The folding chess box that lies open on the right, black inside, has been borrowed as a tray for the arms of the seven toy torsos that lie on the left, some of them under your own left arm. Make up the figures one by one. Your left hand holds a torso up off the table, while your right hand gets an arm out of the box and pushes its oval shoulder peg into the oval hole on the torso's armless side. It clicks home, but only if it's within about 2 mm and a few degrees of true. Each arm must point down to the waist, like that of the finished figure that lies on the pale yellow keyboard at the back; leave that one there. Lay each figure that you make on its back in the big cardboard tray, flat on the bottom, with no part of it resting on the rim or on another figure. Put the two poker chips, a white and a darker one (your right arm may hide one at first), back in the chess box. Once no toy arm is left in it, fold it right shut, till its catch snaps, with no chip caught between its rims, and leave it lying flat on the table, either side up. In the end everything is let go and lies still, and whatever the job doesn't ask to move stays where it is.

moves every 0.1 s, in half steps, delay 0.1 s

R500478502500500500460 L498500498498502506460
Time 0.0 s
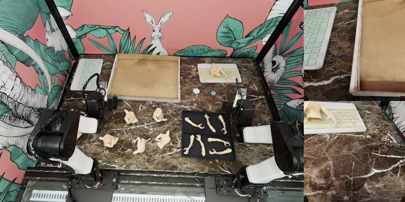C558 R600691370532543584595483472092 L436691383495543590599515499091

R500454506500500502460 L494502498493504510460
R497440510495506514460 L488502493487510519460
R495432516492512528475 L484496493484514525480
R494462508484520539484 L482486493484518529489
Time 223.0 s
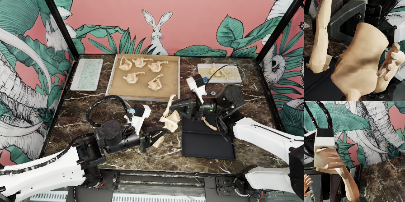C558 R510635330401492493490543590010 L507645314595510531532453418014

L497498512
L499498508
L500498504
L500498504
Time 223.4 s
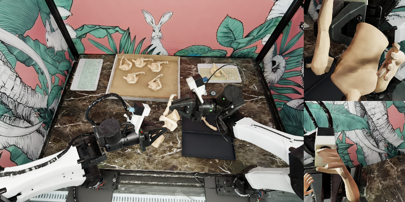C558 R510635331400493494491544590010 L507645315595510530531452418014

L500496504
L500496504
L500498504
hold
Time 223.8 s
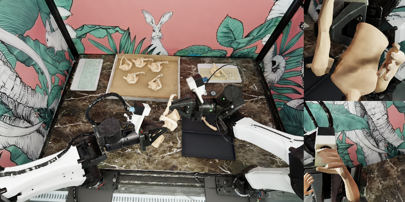C558 R510635331400493494491544590010 L507645315595510530531452418014

hold
hold
hold
hold
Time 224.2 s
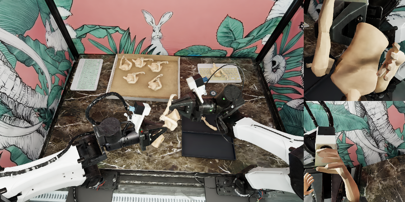C558 R510635331400493494491543590010 L507645315595510530531452418014

hold
R501500492500496500492 L496500504502498500490
R501500484496494498492 L494502508502494500490
R499498480498492498492 L491502517502488500490
R499496478498490498492 L490504529500482502490
R501498456500478498492 L481512543500474504490
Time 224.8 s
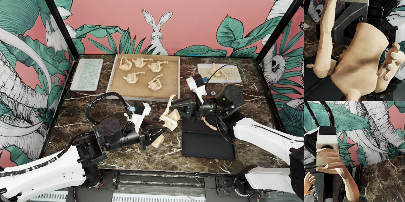C558 R510635330401493493491543590010 L507644316595510530531453417014

R502500432500464496492 L474518557498464506490
R506502408501452492492 L461520576498450506490
R509502384503438490492 L448526595498438508490
R507496390502442492492 L448518599500436506490
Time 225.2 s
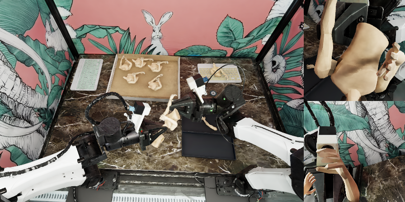C558 R510635330400493493491544589010 L507644316595510530531454417014

R507492396504446494492 L447514603500434506490
R508510406504448494492 L447530607493432510490
R507526414504452492492 L449546609487432513490
R510534412501450490492 L449554605487434515490
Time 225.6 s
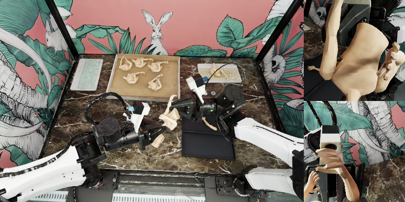C558 R510634329401493492489543590010 L507644316595509531531454417014

R510542410495448488492 L450562601487434517490
R506528404491446489492 L446546597493436514490
R504514402491446489492 L446532595497438510490
R503512420491456491492 L457526575498450508490
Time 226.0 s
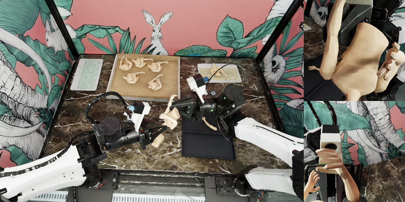C558 R511634329401493492490542590010 L507644316595510531532454417014

R502512436492464494492 L466524560498460506490
R499510446492470496492 L475522551498466506490
R499510456494476496492 L479522541496472506490
R500510464494480498492 L484522533496478506490
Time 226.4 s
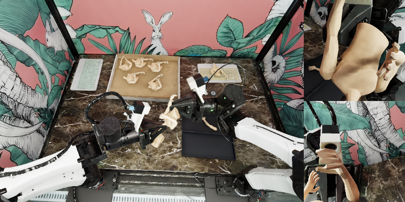C558 R511634329401493492490542590010 L507644316595509531532454417014

R500510470494484498492 L486518527496482504490
R500510474494486498492 L489518521496484504490
R499510478494488498492 L491518517496488504490
R499510484496492498492 L493518512496492504490
R499510490496494500492 L496516506496494502490
R498510494496496500492 L498514502496498502490
R499510492496496500492 L498514502
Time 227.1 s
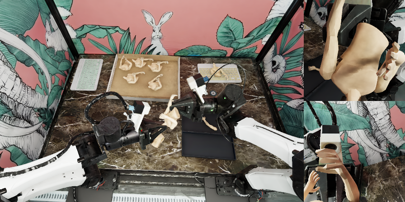C558 R511634329401493492490542590010 L507643316595509531532454417014

R499510492494496500492 L498516502
R499512492494496500492 L498516502
R499512492494496500492 L498516502
R499512492496496500492 L498516504496496504490
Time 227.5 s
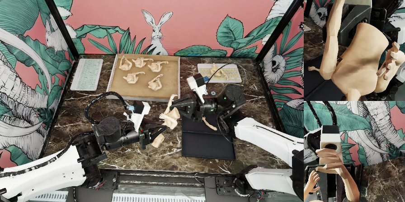C558 R511634329401493492490542590010 L507643316595509531531454417014

R498512494496496498492 L498516504496496504490
R498510494496496498492 L498516504496496502490
R498510494 L498514504
R498508494 L498514504
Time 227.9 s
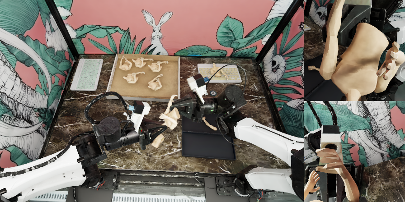C558 R511634329401492492490543590010 L507644316595509531531454417014

R498508494 L498512504
R498504494 L498510504
R498504496 L498508506
R500502496 L498506506
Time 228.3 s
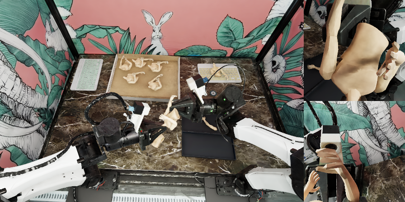C558 R510635329401492492489544589010 L507644316595509531531453417014

L498504506
L498502506
L498502506
L498500506
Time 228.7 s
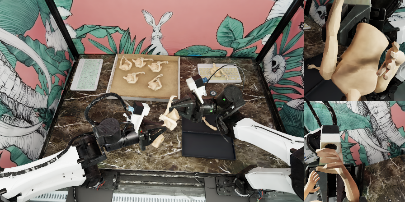C558 R510635329401493492489544589010 L507645316595509531531453417014

L498500506
L498500506
L498500504
L498500504
L498500504
L498500504
L498500504
R500500498500500500514 L500502502
R500500498500500500513 L500504500
R502500498500500500510
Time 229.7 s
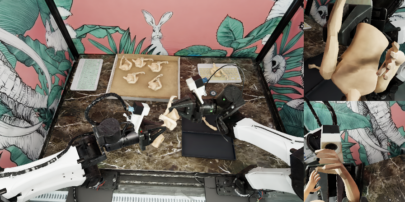C558 R510635329401493492490545589016 L507645316595510531532453417014

R502496496
R512496499
R522498499
R536498500 L498500502
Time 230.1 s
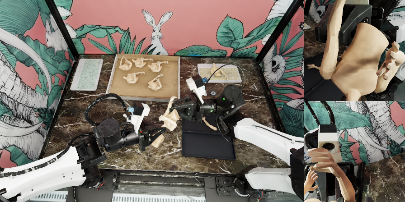C558 R511636329401494491490546588021 L506645316595510531532454417014

R544498501 L496500500
R558496502506502502500 L480496495
R565496510506506504500 L469496482498510500490
R548468531502516504507 L481490481498516504490
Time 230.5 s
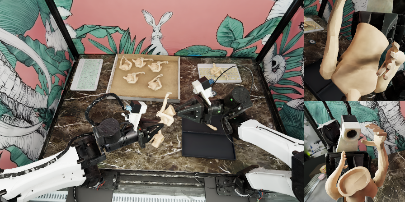C558 R518636325402495483483544588021 L503647321590512542542453422014

R525440542498520506507 L501480482496520504490
R505422542498522506500 L521482483496522508490
R508446563494542504500 L530476496491520509490
R515488579486558501500 L530464508491516509490
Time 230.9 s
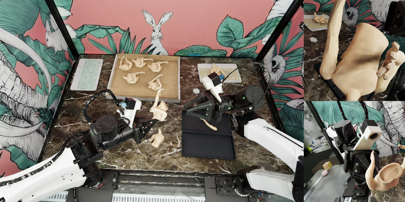C558 R523628324402496480480540589027 L498650326585520549552453428014

R520544591480568495500 L527458516493514510490
R524580602481572491500 L525460514494514508490
R524602600481572487500 L526466506494516508490
R526612596481568481500 L524468505494516506490
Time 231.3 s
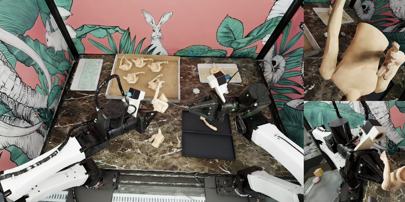C558 R525630327400497495494544590027 L499650335578533553563454437014

R530610592488566475500 L525466510494516506490
R533608586490564473500 L525468512494516506490
R535614584488564467500 L525470516492514505490
R537620584484562461500 L523472519490514507490
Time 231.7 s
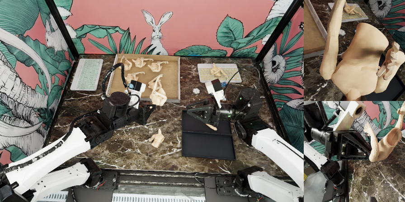C558 R527643332401505512513549586027 L497651342570543557571456445014

R537602580488556463500 L525472512492516503490
R539610577483554457500 L523476519490514505490
R541618577479552451500 L520482525488512507490
R545626575473552444500 L516484539483508509490
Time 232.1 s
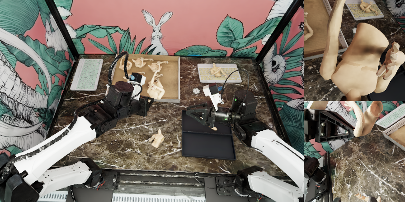C558 R529654337405519525531552579027 L495653350561553559579459454014

R550622573474550438500 L511488543481506509490
R550610565476544434500 L509492541479508509490
R554604560476540432500 L507496541479508509490
R559602552476538430500 L503502540477508509490
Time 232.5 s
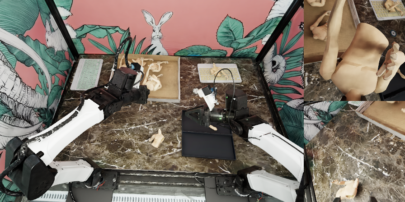C558 R532667342415542532552554567027 L490655362548565559588465468014

R563602544476534428500 L502506538476506506490
R566596536477530426500 L500508538476506506490
R568590532477528424500 L498510538474506504490
R572582529477524422500 L494514538474504504490
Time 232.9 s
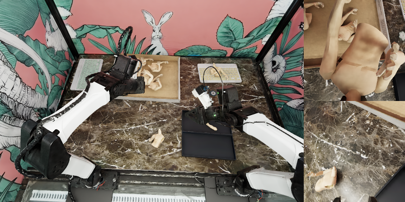C558 R534677346430564531568548556027 L484659373534576555594472481014

R577576523477522420500 L492518538472504504490
R581570517477518418500 L488522533470504502490
R585566511479516417500 L486524531468504502490
R590558506481512417500 L482528527468502500490
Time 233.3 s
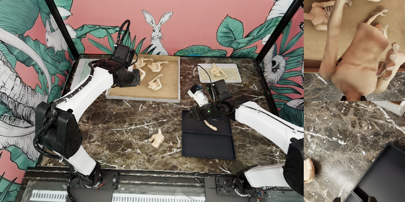C558 R537683348449583525581535548027 L475665383520585548598480495014

R592552504481508417500 L482530525468502498490
R584542503486506431500 L501518508474508492490
R586534503488502429500 L499520508474506492490
R588530500487500427500 L495522510472506492490
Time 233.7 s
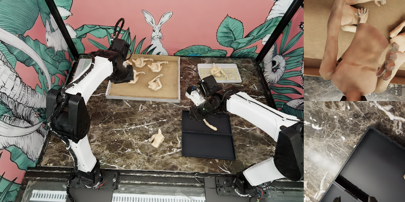C558 R542687347471594517587519545027 L465671389509592538599488506014

R578524503490500435500 L507516508479508489490
R582520503490498433500 L496526508475504490490
R588516500489494427500 L492532501471502490490
R580512503492494435500 L504520504477504487490
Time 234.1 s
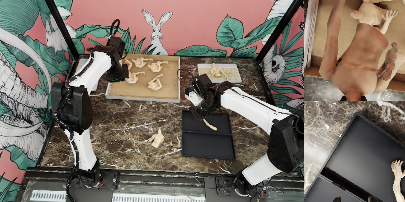C558 R545688347487599511589507546027 L457675393502596529599494513014

R580510503492492435500 L502528502477504487490
R580506499492492437500 L506528494477506485490
R578500505494492437500 L512526499479506485490
R574500505494492441500 L514526499481506483490
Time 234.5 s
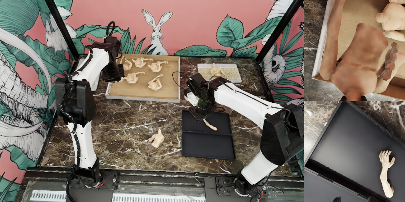C558 R548688347503600506587495549027 L450680395497598520598499519014

R570502504495494450500 L526514494485508481490
R568506506497494454500 L537514492489510479490
R564510506497492456500 L543512493491510479490
R562512508499492456500 L544516495493510480490
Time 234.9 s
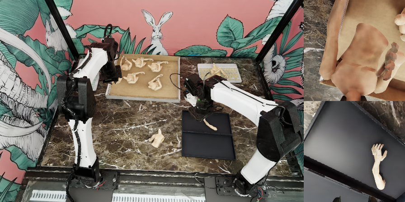C558 R551688346512599504585488551027 L446684396495599516598502521014

R558512510499492458500 L542522495491510479490
R557510512499492458500 L542526495491510479490
R557508512499492458500 L541530493491510477490
R557508512499492458500 L541532493491510477490
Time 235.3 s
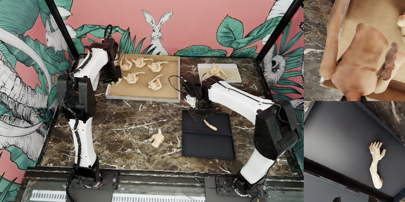C558 R552690346516599503584485552027 L446685396494599515598502522014

R555504511500492462500 L543524493491510477490
R555502511500494464500 L546516495493510478490
R553500511500494466500 L548512495493512478490
R553500511500494466500 L548510495493512478490
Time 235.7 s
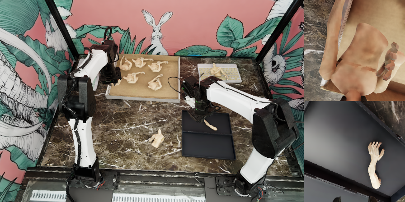C558 R552691346519598502583483553027 L445687396494599514597503522014

R553500511500494466500 L549512493493512478490
R551502511500494466500 L549510493493510478490
R549500511502496468500 L546508495493510478490
R541496511504496474500 L542504495495508480490
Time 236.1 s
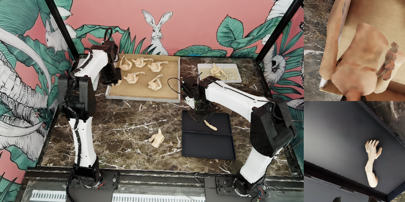C558 R554691346524597501581480555027 L446688396495599513598502521014

R533492512507498480500 L536500496497506482490
R523492511507498484500 L528494498499504484490
R517494511507498488500 L522492497499502488490
R511496509504500492500 L514492499501500492490
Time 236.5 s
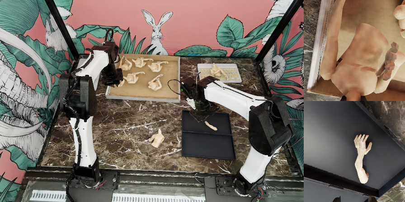C558 R558691346531595502578473556027 L449689395501599511598497518014

R506498504 L506494500
L502496500
hold
L498496500
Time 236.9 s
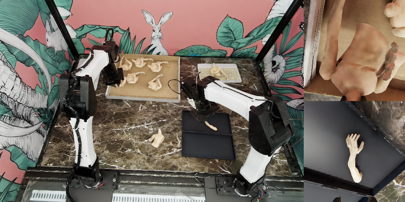C558 R559690347534594504577470556027 L450689395504599511598494518014

L498496500
L498496500
L498496500
L498496500
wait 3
L500514500
L500528500
L500532500
L500536500
L500534504
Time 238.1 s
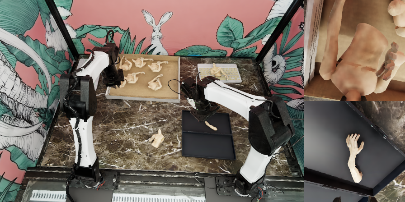C558 R559690347534594504577470556027 L450691395504599511598494518014

L500534504
L500536502
L500534502
L498534502
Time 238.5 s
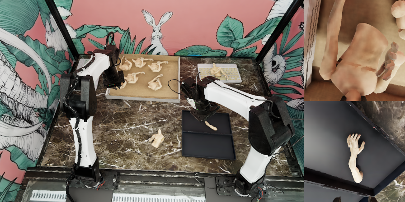C558 R559691347534594503578470556027 L450694395504599512598493518014

L498536500
L498536498
L498534498
L498528500
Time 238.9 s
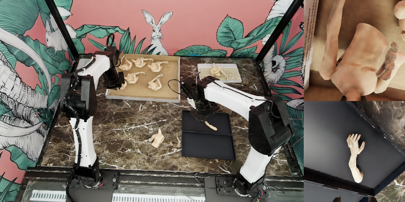C558 R559691347534594503578470556027 L451696395505599513598493518014

L498526498
L498526498
L498526496
L498526496
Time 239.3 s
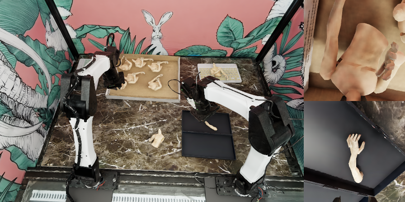C558 R559691347534594503578470556027 L451696396505599513598493518014

L498524494
L498520496
L498512498
hold
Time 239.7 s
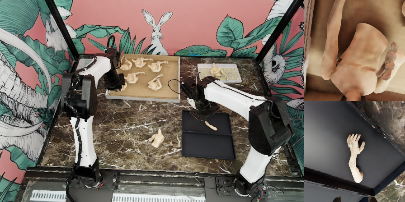C558 R559691347534594503578470556027 L451699395504599512598493518014

hold
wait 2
L498504498500502500515
L498504498500502500515
L500486500502502500512
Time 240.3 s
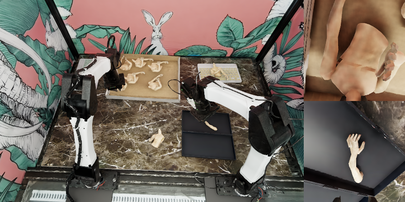C558 R559691347534594503578470556027 L451699395505599512598493518021

L500464502504502498500
L500424502508502499500
L500384500512502499500
L525372490510508495500
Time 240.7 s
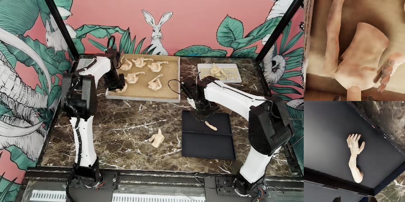C558 R559691347534594503578470556027 L451698395504599511598494518028

L546374475507514490500
L567408454499520488505
L582444439493524486505
L584466431489524483500
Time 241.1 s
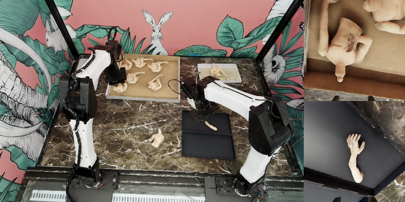C558 R559691347534594503578470556027 L456686393508599513599491513031

L560470446493518486500
L554472445493516486500
L558472442493518484500
L568472432491522483500
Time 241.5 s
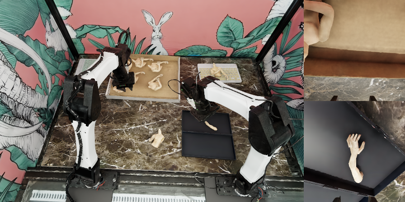C558 R559691347534594503578470556027 L467687386514599505599486504032

L558470446495518486500
L558470442495518484500
L554472435493518484500
L561474428491520481500
